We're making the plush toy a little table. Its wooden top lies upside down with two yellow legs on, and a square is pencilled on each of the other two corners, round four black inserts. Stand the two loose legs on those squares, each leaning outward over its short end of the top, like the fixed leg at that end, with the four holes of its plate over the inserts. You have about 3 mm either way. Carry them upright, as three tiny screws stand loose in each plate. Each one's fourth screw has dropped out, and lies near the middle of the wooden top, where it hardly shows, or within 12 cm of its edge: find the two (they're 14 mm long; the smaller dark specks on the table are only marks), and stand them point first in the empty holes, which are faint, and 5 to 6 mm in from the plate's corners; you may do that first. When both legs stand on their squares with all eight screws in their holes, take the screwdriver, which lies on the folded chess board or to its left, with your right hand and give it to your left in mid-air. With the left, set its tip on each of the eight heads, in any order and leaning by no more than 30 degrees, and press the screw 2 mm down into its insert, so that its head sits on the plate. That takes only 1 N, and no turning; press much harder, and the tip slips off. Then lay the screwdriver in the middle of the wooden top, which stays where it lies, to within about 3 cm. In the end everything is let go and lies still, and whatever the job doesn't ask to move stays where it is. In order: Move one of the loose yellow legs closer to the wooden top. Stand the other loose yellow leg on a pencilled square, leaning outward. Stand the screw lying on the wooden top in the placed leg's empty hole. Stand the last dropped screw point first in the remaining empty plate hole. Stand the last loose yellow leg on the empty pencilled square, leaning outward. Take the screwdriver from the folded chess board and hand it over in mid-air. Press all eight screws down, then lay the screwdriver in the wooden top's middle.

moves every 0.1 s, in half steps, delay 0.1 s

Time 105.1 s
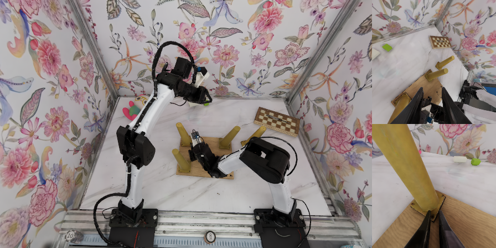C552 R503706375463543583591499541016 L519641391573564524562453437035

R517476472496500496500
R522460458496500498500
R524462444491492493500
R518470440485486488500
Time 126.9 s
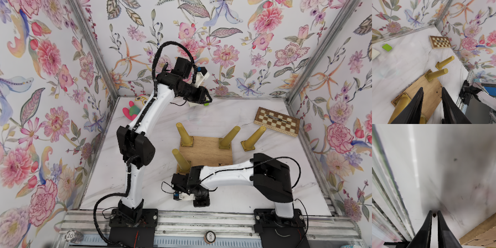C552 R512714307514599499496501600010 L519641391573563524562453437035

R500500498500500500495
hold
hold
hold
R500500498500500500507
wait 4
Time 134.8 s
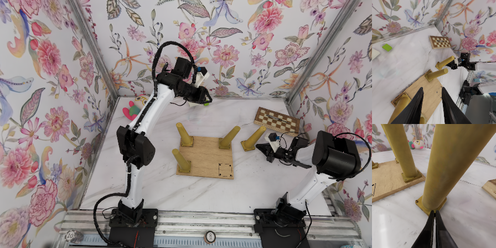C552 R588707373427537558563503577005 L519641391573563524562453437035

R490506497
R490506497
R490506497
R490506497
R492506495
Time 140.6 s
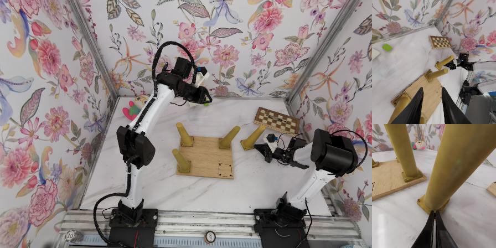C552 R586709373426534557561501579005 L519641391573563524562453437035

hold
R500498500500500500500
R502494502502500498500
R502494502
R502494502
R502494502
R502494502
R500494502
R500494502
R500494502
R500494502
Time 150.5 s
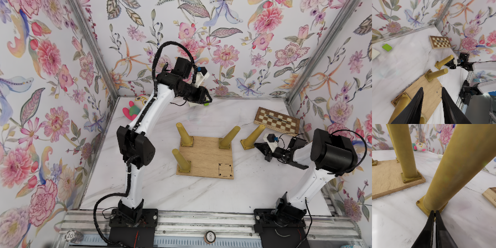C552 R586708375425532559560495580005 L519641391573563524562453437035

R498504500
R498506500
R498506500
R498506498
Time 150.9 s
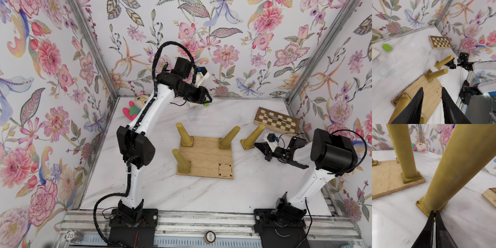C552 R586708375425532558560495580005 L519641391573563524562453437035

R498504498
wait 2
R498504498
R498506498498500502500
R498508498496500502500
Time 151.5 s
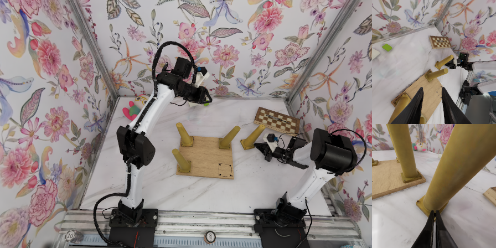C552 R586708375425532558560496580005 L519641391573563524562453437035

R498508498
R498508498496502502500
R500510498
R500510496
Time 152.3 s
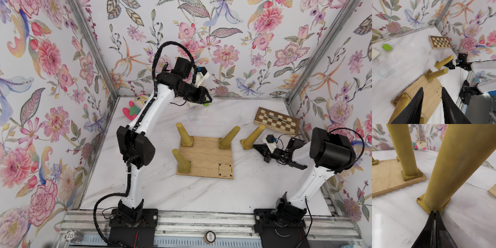C552 R585711374425532557560499580005 L519641391573563524562453437035

hold
hold
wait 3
R500502496
hold
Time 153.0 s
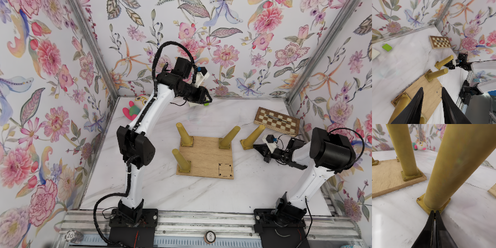C552 R585711374425532557560499580005 L519641391573563524562453437035

hold
hold
hold
R502502500498500500514
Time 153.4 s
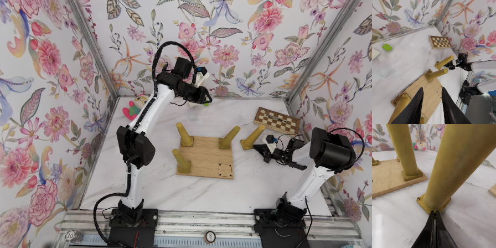C552 R585711374425532557560499580005 L519641391573563524562453437035

R502502500498500500510
R500502500498500500506
hold
hold
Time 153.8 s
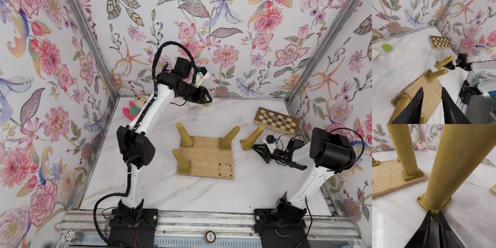C552 R585711374424532557560501580016 L519641391573563524562453437035

hold
R502498504
R502498504
R504498504
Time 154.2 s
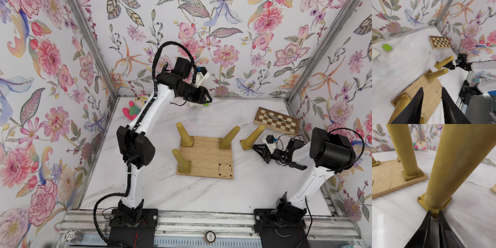C552 R585711373424533557560501580016 L519641391573563524562453437035

R504498504
R504498504
R502498504
hold
hold
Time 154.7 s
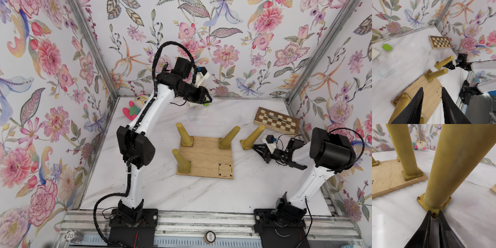C552 R585711374424533557560501580016 L519641391573563524562453437035

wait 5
R499492486498498502500
R499488470492494503500
R510472459492496503500
R521458454491498505500
R526458460488500503500
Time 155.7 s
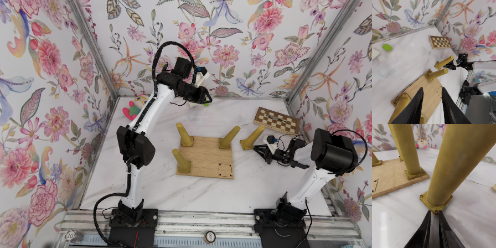C552 R587710371425535555560502580016 L519641391573563524562453437035

R520466466482502502500
R511470469472502499540
R509470469462504494540
R511462473457504490529
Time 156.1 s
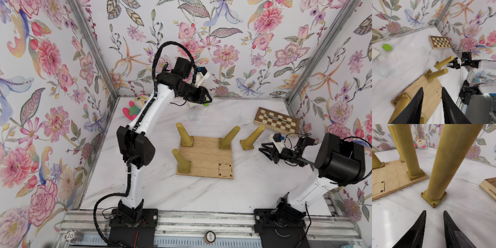C552 R592703369427542554562505579055 L519641391573563524562453437035

R512454477453504487508
R506448477449502485505
R500444476445502484500
R490436477442500482500
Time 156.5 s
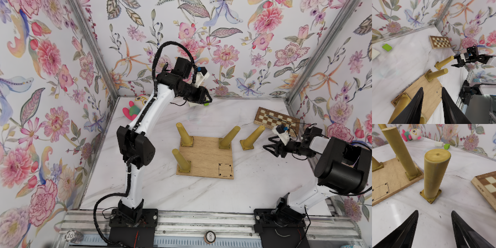C552 R596695370433556549564510576062 L519641391573563524562453437035

R484430480440500482500
R479432494444498480500
R473438507450498481500
R473470505457498488500
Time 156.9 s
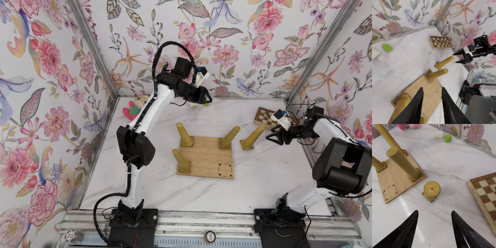C552 R595680375441572537564514576062 L519641391573563524562453437035

R476500496462500494500
R484516484470502499500
R487512489478502500500
R486502499486500501500
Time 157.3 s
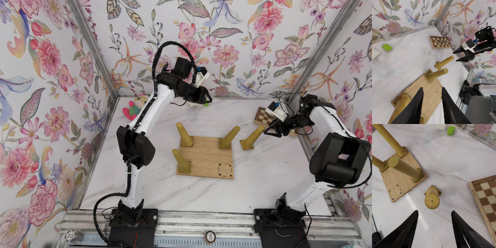C552 R592677378445579527563519575062 L519641391573563524562453437035

R485498505488500501500
R485500507490498501500
R486502503490500501500
R488506499490500501500
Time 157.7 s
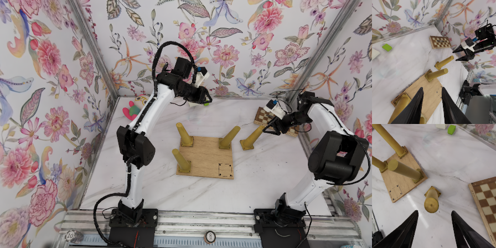C552 R591676380446580525563519575062 L519641391573563524562453437035

R490506495490500503500
R495506493492500503500
R495506493492502503500
R493506491492500503500
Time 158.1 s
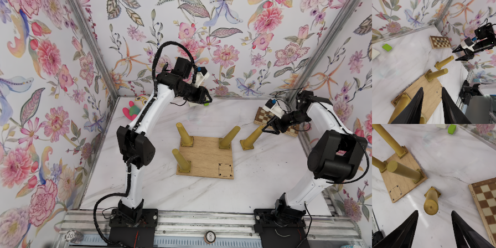C552 R591676380446580525563519575062 L519641391573563524562453437035

R495506491492502503500
R495506493492500503500
R494504495
R496502498
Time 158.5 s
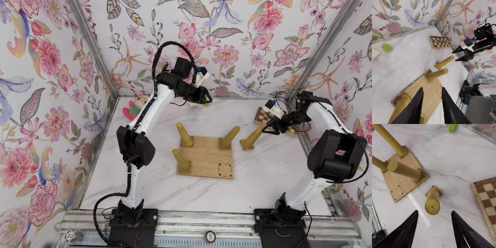C552 R590677379445581522563523574062 L519641391573563524562453437035

hold
hold
hold
hold
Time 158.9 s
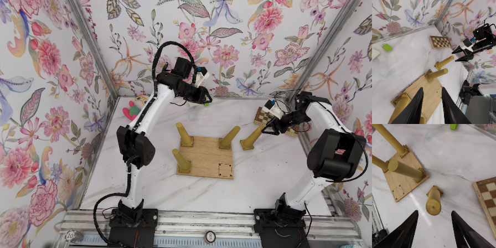C552 R590677379445581521563523574062 L519641391573563524562453437035

hold
R491516513506502499500
R484532520508502499500
R481544524510502497500
R483544512506502499500
R489538507
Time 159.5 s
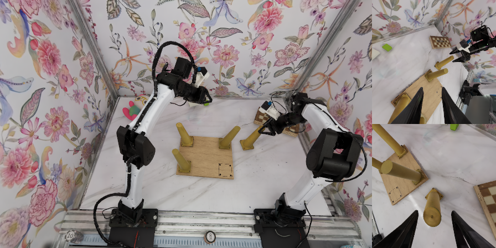C552 R587681381445580523563522575062 L519641391573563524562453437035

R492532501502502498500
R492526497500500500500
R492522495
R493524493
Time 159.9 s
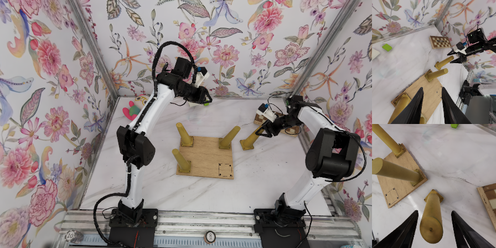C552 R585685382445580523563521575062 L519641391573563524562453437035

R491528491496500500500
R491526491
R493522493
R497520492
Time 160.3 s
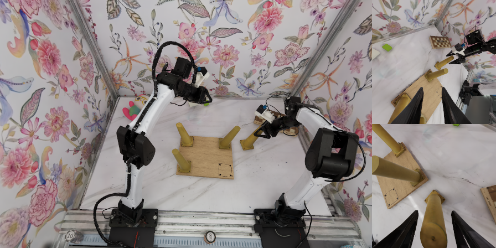C552 R584687381444580522562522575062 L519641391573563524562453437035

R501516494
R501514494
R501514494
R501514494
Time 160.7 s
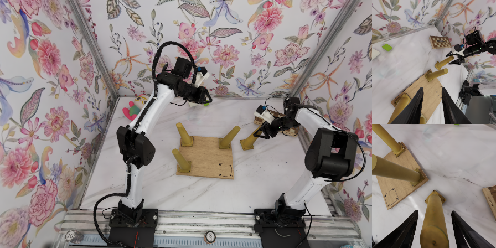C552 R584687381444580522562522575062 L519641391573563524562453437035

R501510494
R502504498
hold
hold
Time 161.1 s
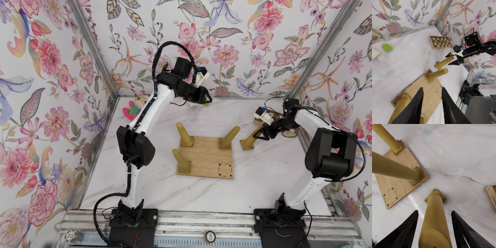C552 R584689380445581522563523575062 L519641391573563524562453437035

R500498500500498500465
R500498500500498500465
R500498498500498500481
R500498500500500500493
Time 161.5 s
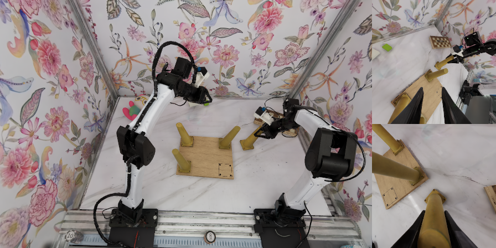C552 R584689380445581522563523575035 L519641391573563524562453437035

R500498498500500500493
R500498498500500500493
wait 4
R500476496506500499490
R499452494512500497490
R498436480508504499490
R497426468504506500504
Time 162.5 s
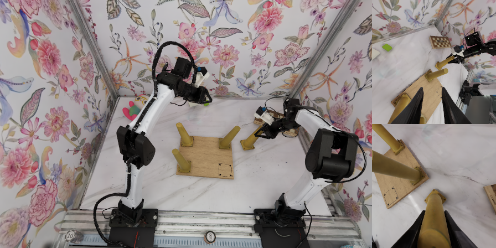C552 R584687379446581523563521575035 L519641391573563524562453437035

R498426443494514503500
R500428424483522504490
R495438413487530505490
R490450406494534503490
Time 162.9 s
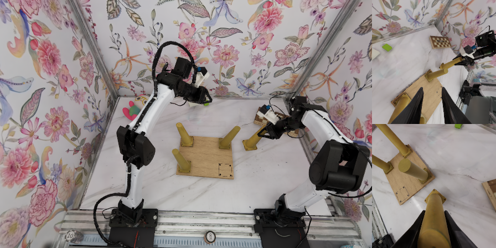C552 R583676371447581524566522571035 L519641391573563524562453437035

R493474433496528502504
R477482449498528502500
R462490460498528502490
R457494465500524502490
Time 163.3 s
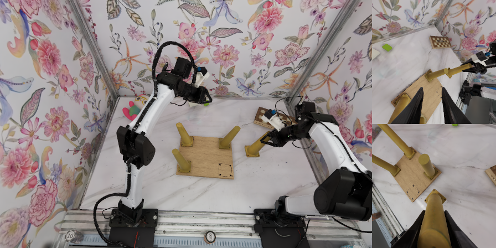C552 R579672356450582528576525561035 L519641391573563524562453437035

R449484473506524503490
R443480486508524501504
R448488493508522503500
R444494498510522503490
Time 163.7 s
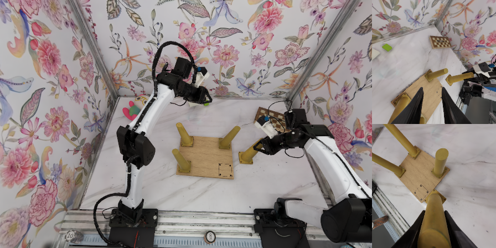C552 R570670349452583530578524558035 L519641391573563524562453437035

R441502504514522503490
R452500513514518503490
R454506513514516505504
R460510516516514506500
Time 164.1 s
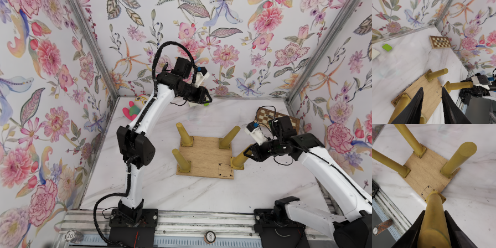C552 R560673345454583532581523554035 L519641391573563524562453437035

R455516509514510505490
R463504512516508506490
R472496519516508506490
R476496518514506505504
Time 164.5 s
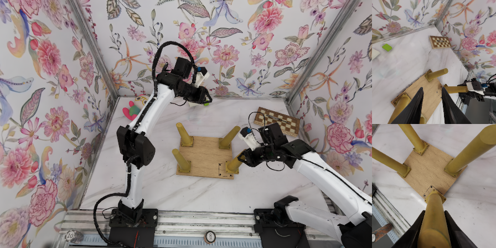C552 R555678341455583532581522554035 L519641391573563524562453437035

R477498512512504505500
R479498512512502505490
R481494512512502505490
R482492514512502505490
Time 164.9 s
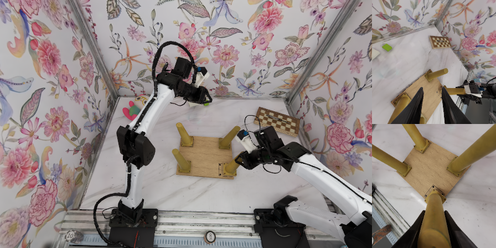C552 R552681340456584531580522555035 L519641391573563524562453437035

R480492514512502505504
R481494512512500505500
R483494512509502507490
R486490517511502507490
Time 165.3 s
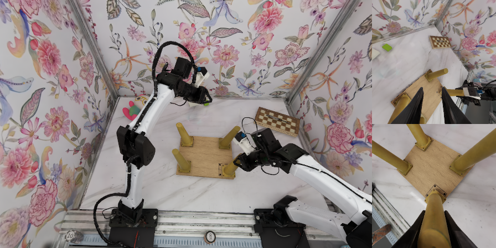C552 R551682338456585530580522557035 L519641391573563524562453437035

R488486521511504507490
R490484521511504507504
R490484521511504507500
R490484521511502507490
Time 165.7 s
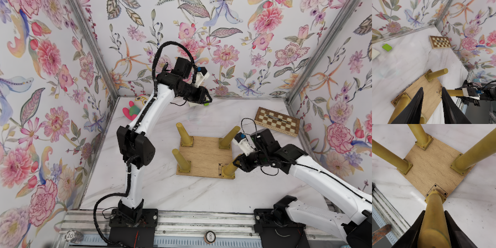C552 R551683338456585530580522556035 L519641391573563524562453437035

R490484521511502507490
R490484519512502505490
R495488514508502505504
R497492508
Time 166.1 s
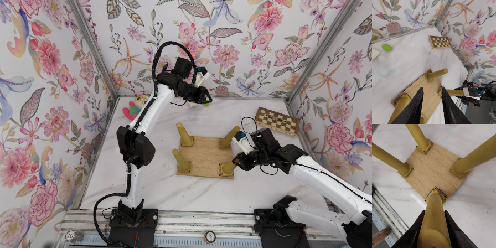C552 R549681340454582534580521557035 L519641391573563524562453437035

R498496504502500500490
R500500500
hold
R500502498500500500504
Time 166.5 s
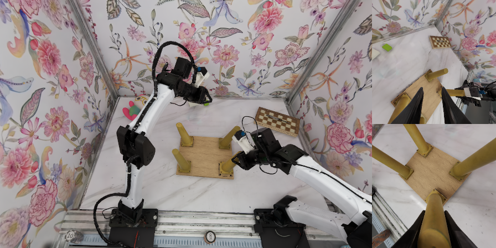C552 R549681341454581535580521557035 L519641391573563524562453437035

hold
R498506502502500502490
R497508506
R498512504502500502504
